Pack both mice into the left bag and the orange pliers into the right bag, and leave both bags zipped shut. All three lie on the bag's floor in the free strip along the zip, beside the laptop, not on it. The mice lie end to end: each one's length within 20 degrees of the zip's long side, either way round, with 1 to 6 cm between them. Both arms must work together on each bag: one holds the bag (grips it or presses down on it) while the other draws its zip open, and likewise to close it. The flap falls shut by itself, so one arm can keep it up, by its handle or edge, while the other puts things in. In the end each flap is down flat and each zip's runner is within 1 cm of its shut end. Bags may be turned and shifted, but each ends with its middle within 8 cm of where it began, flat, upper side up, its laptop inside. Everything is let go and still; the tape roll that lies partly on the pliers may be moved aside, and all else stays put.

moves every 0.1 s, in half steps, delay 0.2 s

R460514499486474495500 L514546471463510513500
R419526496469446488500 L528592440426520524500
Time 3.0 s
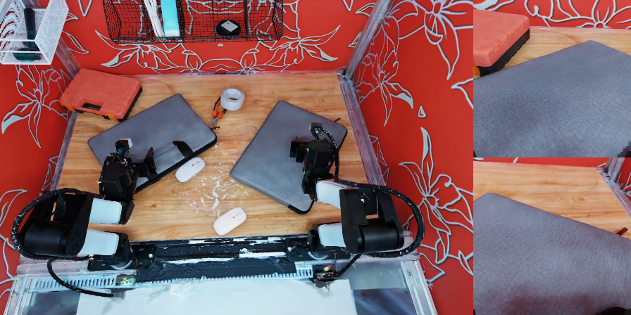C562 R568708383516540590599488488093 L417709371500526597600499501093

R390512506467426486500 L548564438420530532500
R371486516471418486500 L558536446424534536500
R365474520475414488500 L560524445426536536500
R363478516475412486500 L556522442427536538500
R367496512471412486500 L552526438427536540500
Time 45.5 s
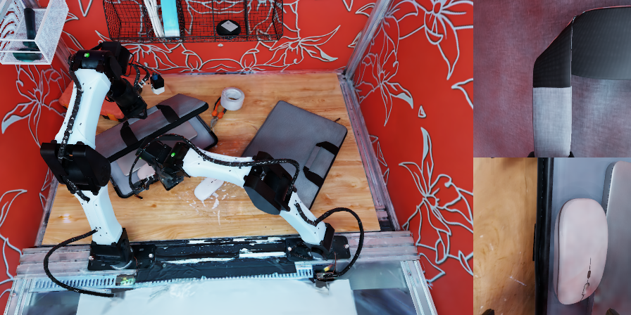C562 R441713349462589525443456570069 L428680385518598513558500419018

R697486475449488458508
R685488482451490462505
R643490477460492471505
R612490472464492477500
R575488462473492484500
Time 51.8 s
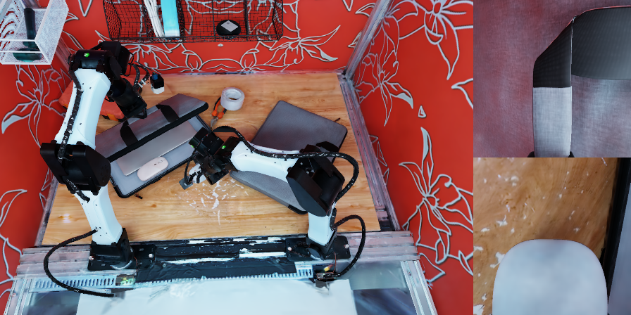C562 R474715357462589524444457570057 L428680385518598513558501419018

R433474595520500521500
R434456585520498523500
R452448560518498523500
R463450543515498519500
R472456530513498517500
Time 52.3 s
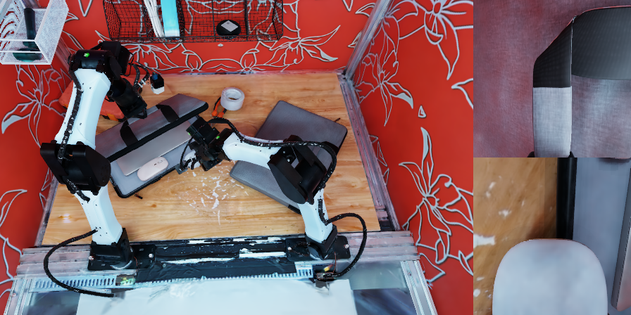C562 R468720371460587531448451570057 L428680385518598513558501419018

R474458526513498517500
R476458526513498517500
R476458526513498517500
R478460524511498515500
R481464519509498513500
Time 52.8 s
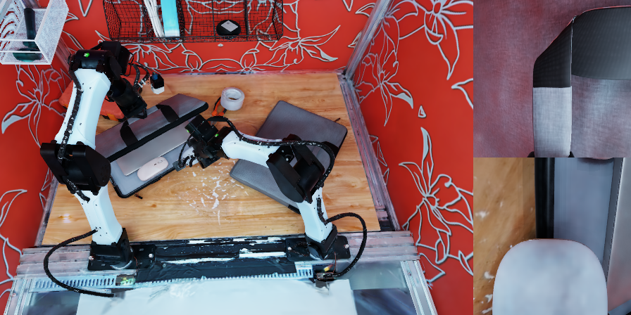C562 R466718373459585532449449570057 L428680385518598513558501419018

R485470513507498510500
R490480505505498508500
R496486500
R500490498
R502492498
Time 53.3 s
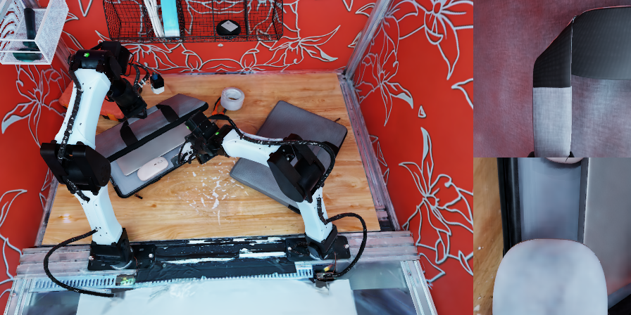C562 R464715376454581535452443567057 L428680385518598513558501419018

R504494498
R504494498
R504496498
R504502498
R504506496
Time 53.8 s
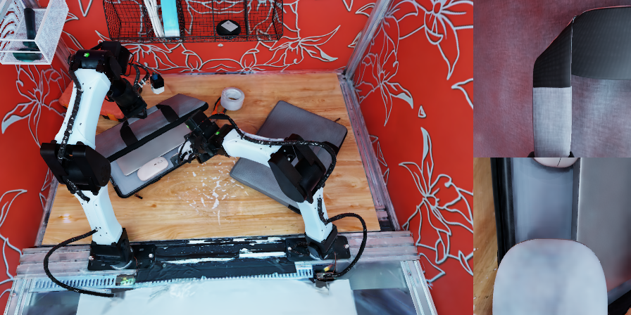C562 R463714376453580536452442566057 L428680385518598513558501419018

R506508496
R506508496
R504508496
R504506498
hold
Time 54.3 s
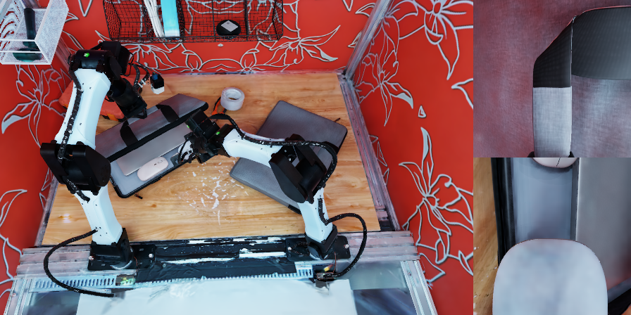C562 R464714376453580536452442566057 L428680385518598513558501419018

hold
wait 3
R485516513
R472532524502500502500
R464548531
R458564533500500500500
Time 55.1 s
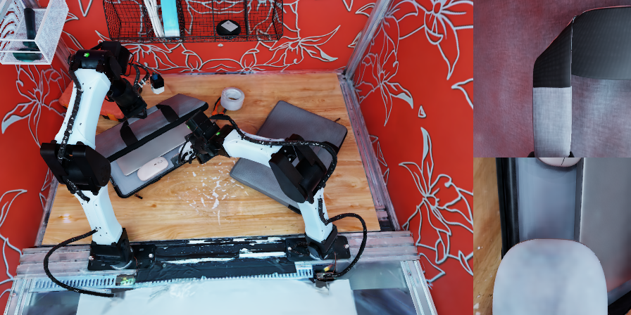C562 R464714376453581536452443566057 L428680385518598513558501419018

R466562527
R472548522
R479528518
R485526513
R489526509498500496514
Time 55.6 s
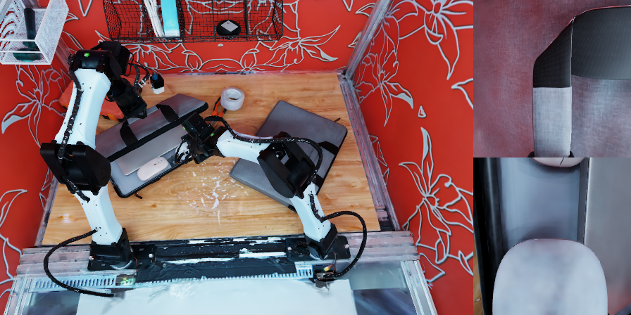C562 R460721379453581536452442566057 L428680385517598514558501419018

R492526505498500496512
R504514496496500494507
R517508485493500492500
R525486480495500492500
R532464476496500494500
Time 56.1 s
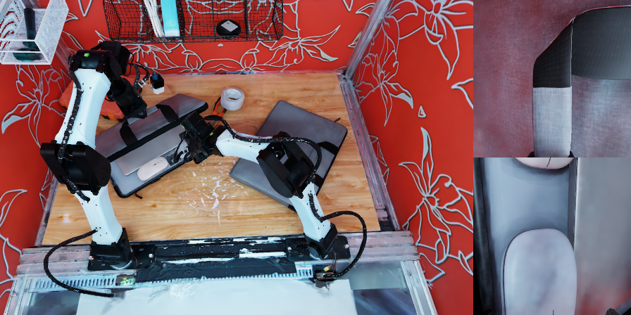C562 R459720380452580537453441566069 L428680385517598513558501419018

R530458478
R523460482500500498500
R517488489
R513512489496500494500
R512522493493500492500
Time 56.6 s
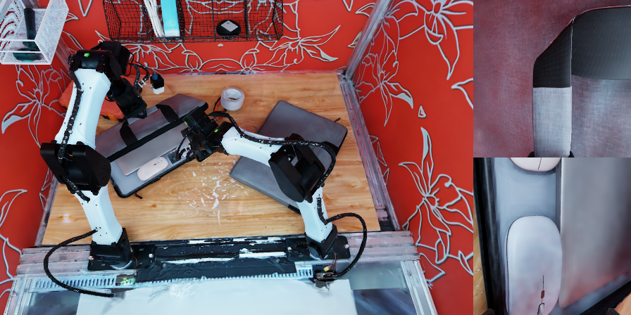C562 R462710378451579537453440565069 L428680385517598513558501419018

R510522493493500492500
R508520495496500494500
R506518496496500494500
R504518498
R504516498
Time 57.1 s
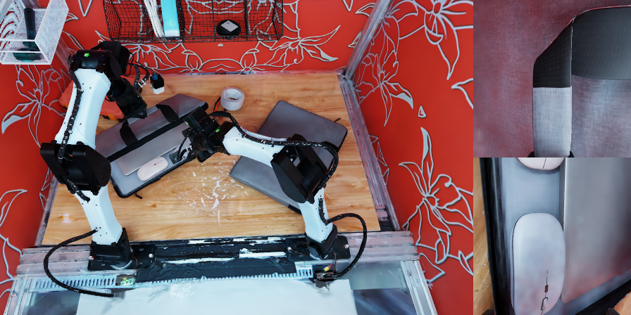C562 R463710377452580537452441565069 L428680385517598513558501419018

R502514498
R500512500
R500512500
R500510500
R500510502
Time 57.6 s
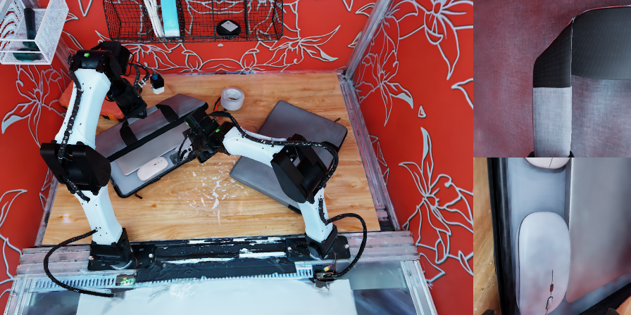C562 R463711376453581536452442566069 L428680385517598513558501419018

R498508502
R498504500
hold
R498494502
R498494502
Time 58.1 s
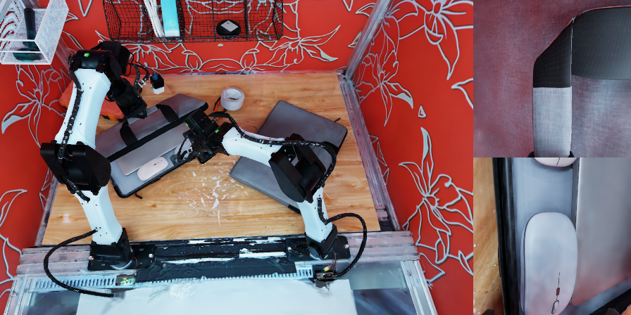C562 R464713376454581535451444566069 L428680385517598513558501419018

R498494502
R498494502
R498494502
R498494502
R498494502
R498494502
R510482467485524517495 L501496516508498499490
R519470430470550532495 L501492534516496499490
R516464391459564543492 L510514529520496499490
R497446372458570549492 L518536523522496498490
R438446368460568555492 L527572506520498499490
R400460369458568555492 L530594498518498501490
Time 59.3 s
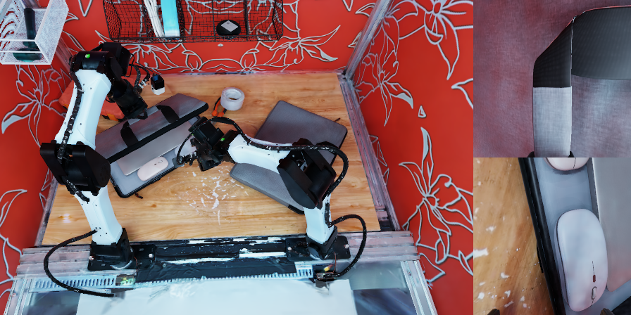C562 R468712366453582533471451582060 L428682385518598513559501419018

R369484379456564551492 L528612496516498501490
R357500390454560550492 L522618496514498501490
R360524426459558543492 L514608503512498501490
R372538451463554539492 L508598505510498501490
R398538473472544530500 L503578508508498503490
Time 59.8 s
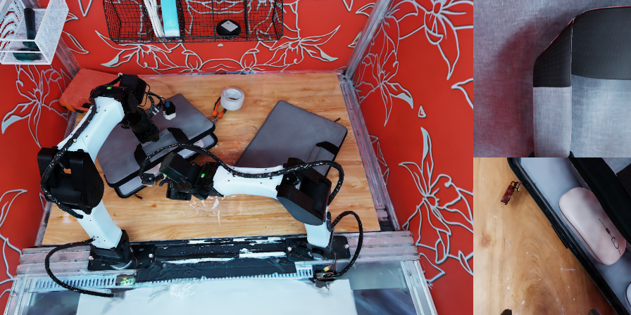C562 R445709337441576528508471595045 L434703376518597513558500419018

R413532484480534526500 L498566506506498504490
R444508496489524519500 L496552506504498504490
R466492501495516516500 L496546504
R482484503499512512500 L494538504
R486484503501510510500 L494532504
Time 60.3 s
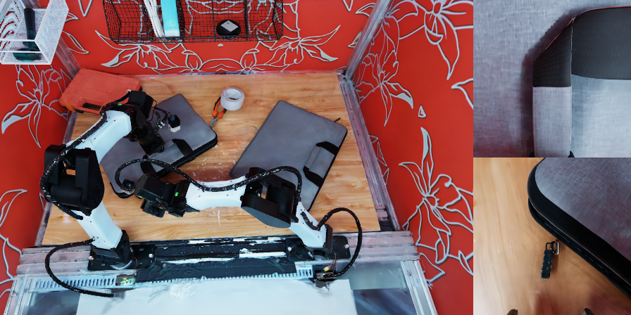C562 R429719331438574528529488595040 L435714374519597513558500418018

R488486503503508510500 L494526504
R488486503503506508500 L494524504
R490490501502504506500 L494524504
R494494500 L494520506
R496496500 L494514506
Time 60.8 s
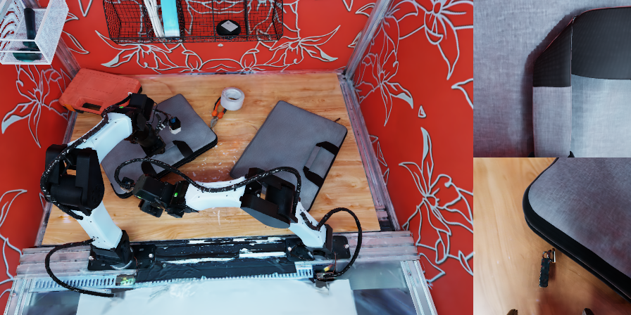C562 R428717331437572530533490594040 L435717374519597514558500418018

L494512506
L496510504
L496508504
L496506504
L494506504
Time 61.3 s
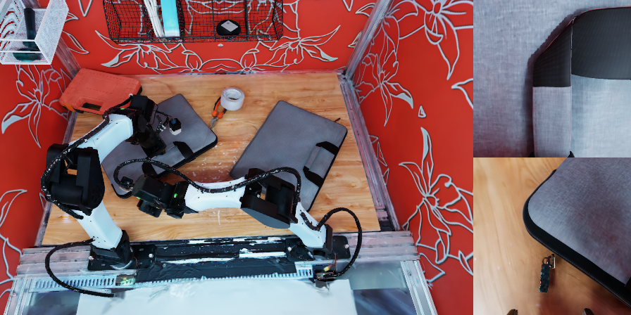C562 R427716331436570532535489593040 L435718374519597514558500419018

L494506504
L494506504
L496506504
L496506504
L496504504
L496504504
L496506504
L496504504
L498504504
L498504504
L496504504
R490514501500500502500 L496504504
R480526503500500504500 L496504504
R472536506 L496504504
R470538506 L496504504
R471524508 L496504504
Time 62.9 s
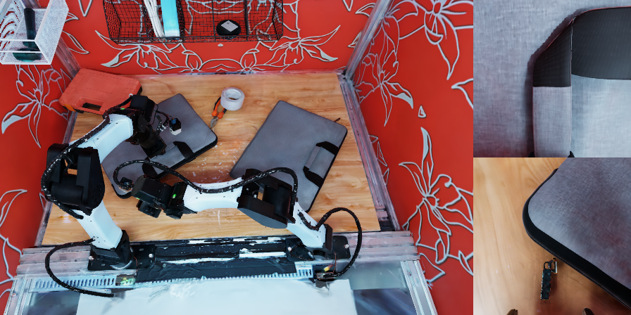C562 R425719332437570532535489593040 L435718374519597514558500419018

R471512510 L496504504
R477502510 L496504504
R481500509 L498504504
R490500507 L498504504
R494498506 L496504504
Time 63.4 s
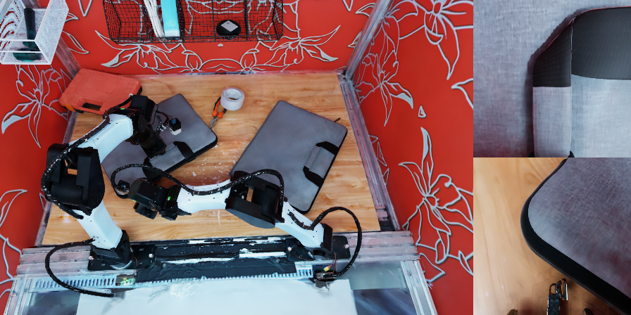C562 R421725333436570532535489593040 L435718374519597514558500419018

R496498504 L496504504
R496498504 L496504504
R496498504500500502460 L496504504
R496498504500500502460 L496504504
R498498504500500502484 L496504504
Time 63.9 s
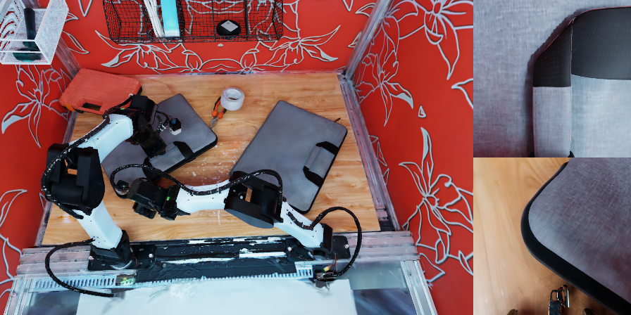C562 R420726333436570532535489593028 L435718374519597514558500419018

R498498504500500500492 L496504504
R498498502500500500492 L498504504
R498498500500500500492 L498504504
L496504504
L496504504
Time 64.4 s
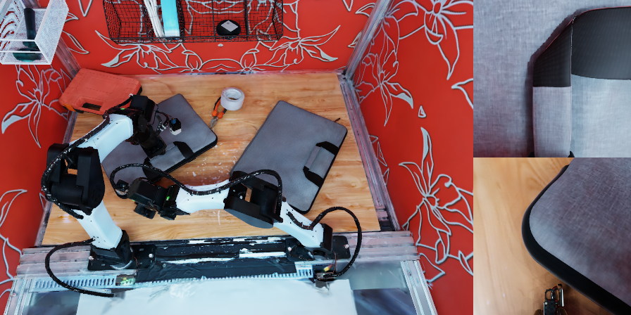C562 R420726333436570531535490593008 L436718374519597514558500419018

L496504504
L496504504
L496504504
L496504504
L496504504
L496504504
L496504504
L496504504
L496504504
L496504504
L496504504
R519498511504504500492 L496504504
R536500519504508500492 L496504504
R559500532506512500492 L496504504
R582500546510518497492 L496502504
R594498555510522495492 L496502502
R596498557512524493492 L496500502
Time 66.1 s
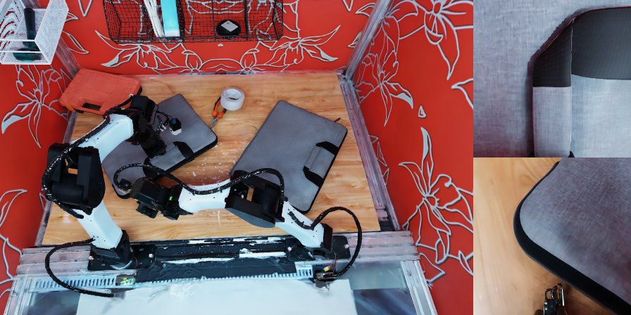C562 R423726335435569533537491593008 L436718374519597513559500419018

R598498557515522491492 L496500502
R601498559519520487492 L496500502
R579498542517514487492 L496500502
R584498546519512485492 L496500502
R592500553525514482492 L496500502
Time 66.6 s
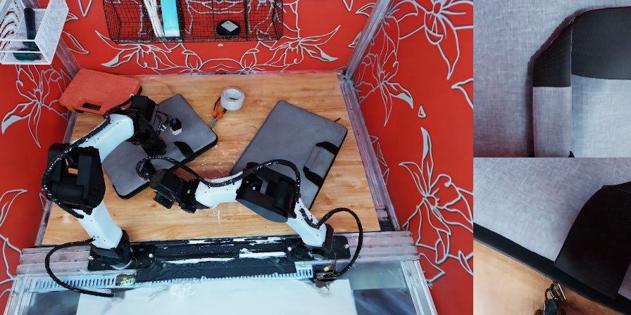C562 R436726344439567542548489587008 L436718374519597513559500420018

R609500566527516480492 L496500502
R618500571528516478492 L496500502
R622500573520516478492 L494500502500506504490
R624500575512516479492 L494500502500506504490
R626500577505516482492 L494502500500506504490
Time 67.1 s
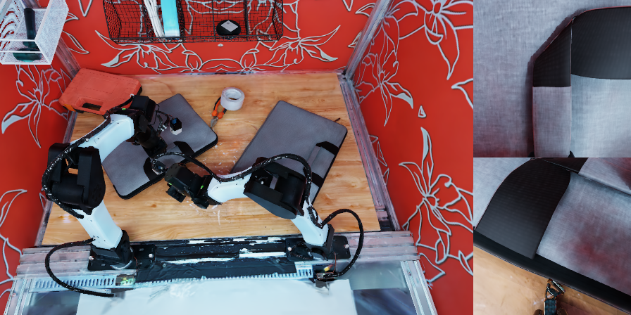C562 R446726352441565548552485584009 L436718374519597514560500420018

R628502575499514482492 L492504501500506504490
R630502573493514484492 L492504497498508504490
R630504571489514487492 L489504493498510504490
R627502563487508485492 L489504493498510506490
R616502554485504485492 L489506491496510506490
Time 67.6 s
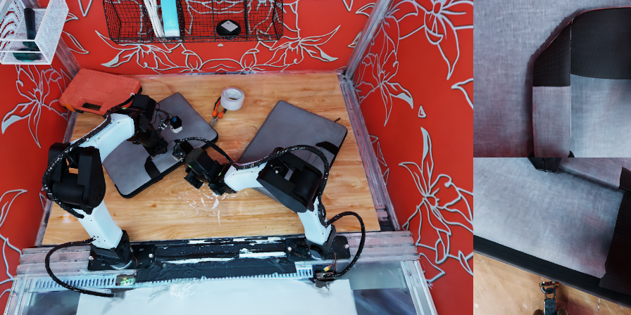C562 R461725364444566550556486582009 L437718376519597515562500421018

R597502537487500487492 L489506491496510506490
R578500524489496487492 L489504491496510506490
R563500511491492489492 L489504491496510506490
R555500506491492489492 L489504491498510506490
R548498502491492489492 L489504491498510506490
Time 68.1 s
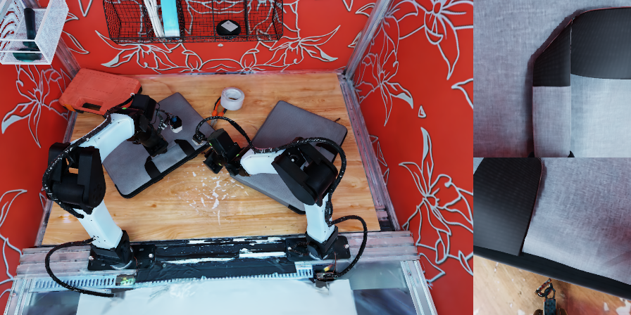C562 R476725376448572546558490581009 L437718376520597515562500421018

R542498497491492491492 L489504491498510506490
R538498495491492491492 L489504491498510506490
R536498493491492491492 L489504491496510506490
R536498493491494491492 L489504491498510506490
R536498495491494493492 L491504491498510504490
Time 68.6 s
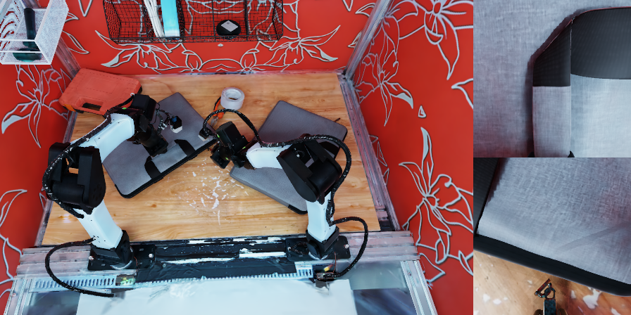C562 R481725379448574543556491583008 L437718376519597515562500421018

R529498492493494492492 L491504491496508504490
R525496488493496492492 L491504491496508504490
R519496487496496494492 L491504491496508504490
R519496485496496494492 L491504491496508504490
R519496485496496494492 L491504491496506504490
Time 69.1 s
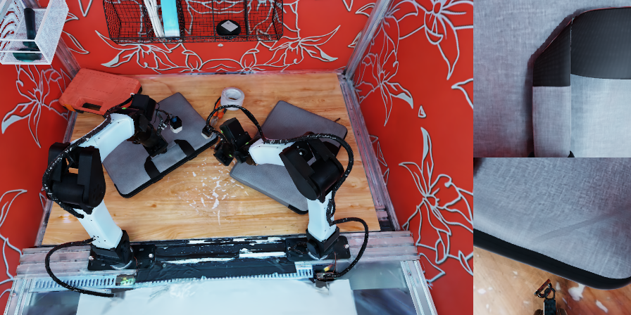C562 R483726380448575540554493584008 L437718376519597515561500420018

R519496487496498494492 L491504491496506504490
R517496487498498494492 L491504491496506504490
R513496489 L491504493498504504490
R509496491 L492504495
R506498496 L492504497
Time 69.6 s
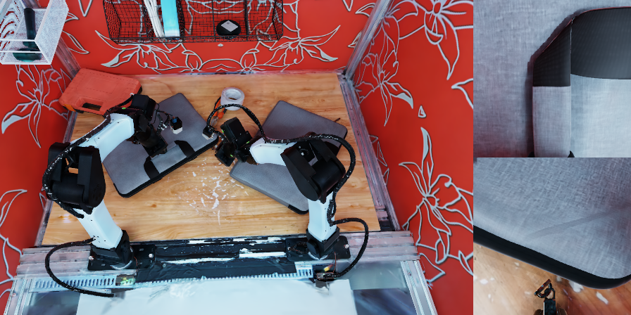C562 R485726379449577538553493584008 L437718375520597514558500419018

L492504499
R500496502 L492504499498496504490
R498496502 L492504499498494504490
R496496502 L492502501498494504490
R496496504 L490502501498494504490
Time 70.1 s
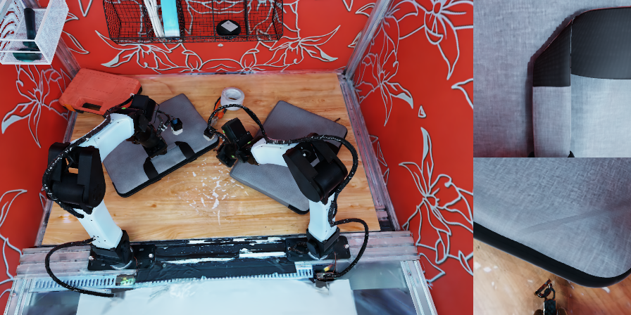C562 R486726378450578538553493585008 L437718375520597513556500417018

R496496504 L490502501498494504490
R496496504 L490504501498494504490
R496496504 L492502501498494504490
R496496504 L492502501498494504490
R513498511498502502492 L492504501498494504490
R529498518496502504492 L492502501498494504490
R544498527492498505492 L490502501498494504490
R551496532490492505492 L490504501498494504490
R540496527488484505492 L490502501500492504490
R532496524486480505492 L490502503500490504490
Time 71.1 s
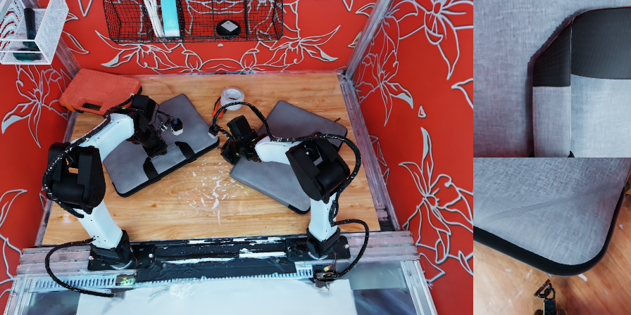C562 R491726381450578538553493585008 L437718374520597513555499416018

R526496530488480505492 L486504503500486504490
R519496537488480503492 L482504505500484506490
R513496539490482503493 L480504507500482506490
R514496547492484503493 L480504507500482506490
R510496551494484504493 L480504505498482506490
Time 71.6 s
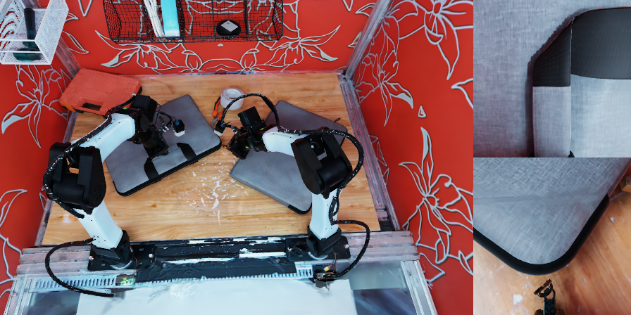C562 R495725384445579525538497592008 L438718374521597512551499414018

R506496554494484504493 L480504505498482506490
R498496556494480504493 L480504505498482506490
R492496555494476504493 L480504503498482506490
R486496555494474506493 L480504503498482506490
R480496558496476506493 L482506499496486504490
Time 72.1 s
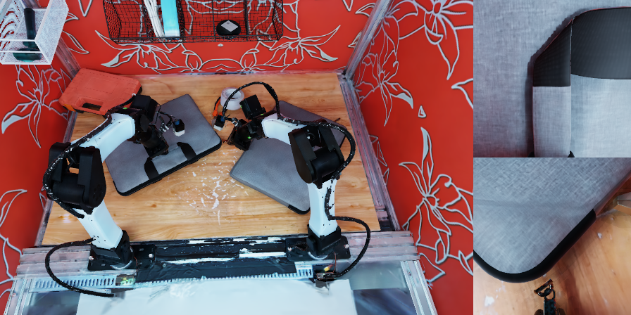C562 R495725390443581515523499597007 L438718374521597513552500415018

R478494556497480508493 L486506495496488502490
R478494554497482508493 L485506493494488502490
R481494544496486506493 L485506493494488502490
R485496541496492506493 L485506493494488502490
R489496537494496506493 L485506493494488502490
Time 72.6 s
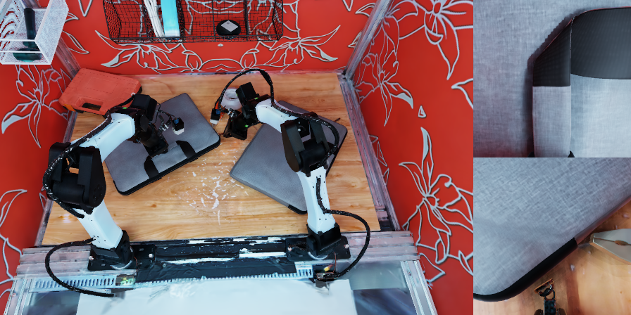C562 R491725398442581504506500600008 L438718375520597515554502416018

R489496537495500508493 L485506493494488502490
R489496535495502508493 L485506493494488502490
R492496531495504508493 L485506493494488502490
R492496533495506508493 L485506491494488502490
R491496535495508508493 L485506491494488502490
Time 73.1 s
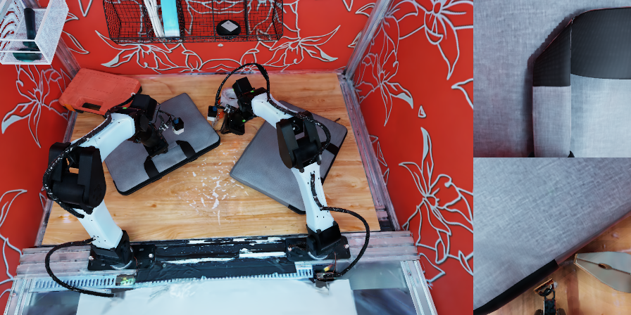C562 R489725401442581500499500600008 L437718376520597515554502416018

R491496535495510508493 L485506491494490502490
R492496531497510508493 L485506491494490502490
R496496526497510508493 L485506491494490502490
R496496526497510508493 L487506491494490502490
R496496526497510508493 L487506491494490502490
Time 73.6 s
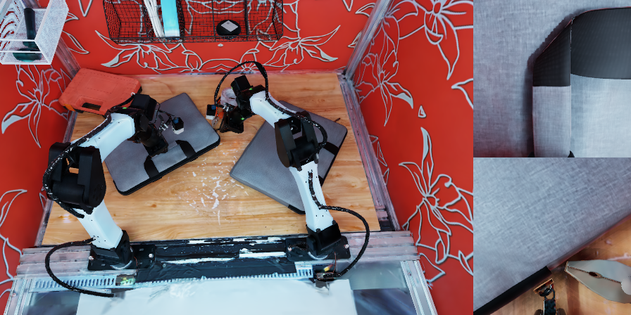C562 R488726403442581499497500600008 L437718376520597515554502416018

R496496526497510508493 L487506491494490502490
R496496524497510508493 L487506491494490502490
R497496520497510508493 L487506489494492502490
R499496516497508508493 L487506489494492502490
R501494514497508508493 L487508487492494503490
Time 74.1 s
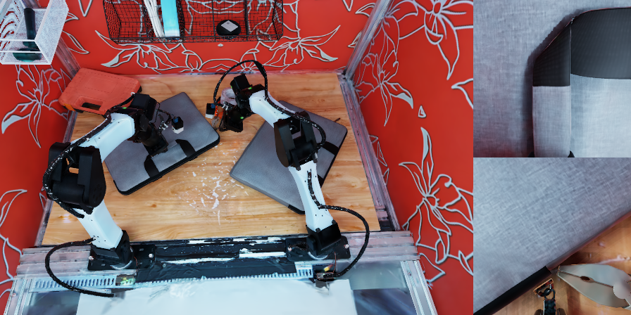C562 R487726404442581499498500600008 L437718376520597516556503417018

R501496510497506508493 L487508487492494503490
R503496510498504506493 L489506485492494503490
R503496508498502506493 L489506485492496503490
R503496508 L489508485492496503490
R502496506 L489508485492496503490
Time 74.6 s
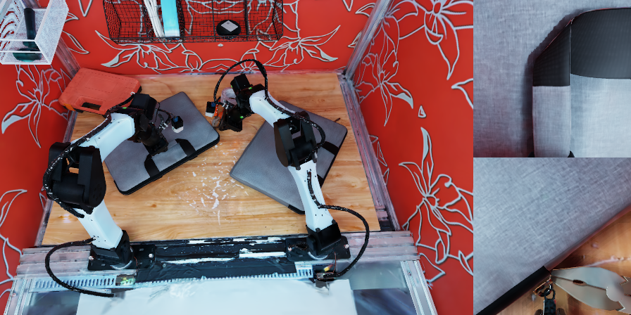C562 R487726405441580499501502600007 L437718377520597517557503418018

R502496506 L489508483492496503490
R502496506 L489508483492496503490
R502496506 L489508483492496503490
R502496506 L489506483492496503490
R502496506 L489506483492496503490
R502496506 L489508483492496503490
R502496506 L489508483492496503490
R502496504 L489508483492496503490
R502498502502500500514 L489508483492496503490
R500500498502500500513 L489508483492496503490
R504504500496510496510 L489508483492496503490
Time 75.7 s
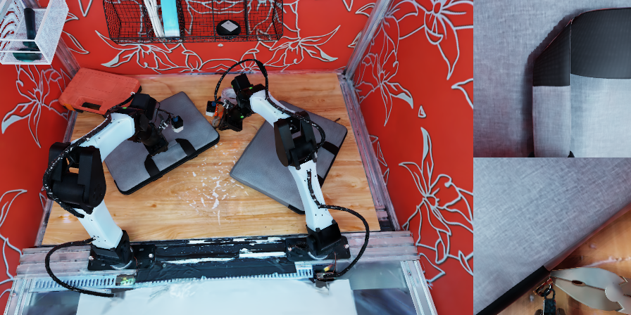C562 R487726405439579499502503600008 L437718377520597517557503418018

R500520470483512487500 L489508483492496503490
R497502438466528478500 L489508483492496503490
R500478422458542471500 L489506483492496503490
R509432427460560471500 L489506483492498503490
R513396433464570471500 L489506485492498503490
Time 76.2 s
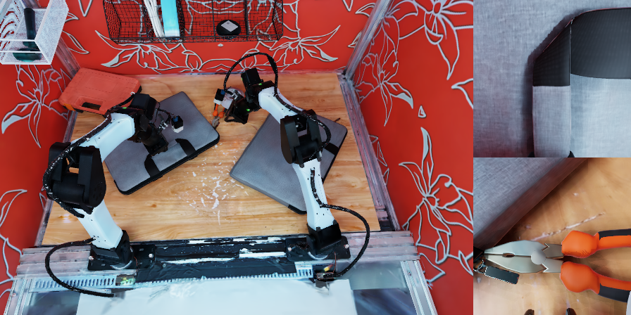C562 R493722415438577511523505597019 L437718377520597517557503418018

R535402427466576472500 L482506475492498503490
R552426420464580473500 L475504466494500502490
R596482387456582469507 L467504454494498504490
R632530358445584464507 L460500447494496504490
R655558340439584462509 L466500450492492503490
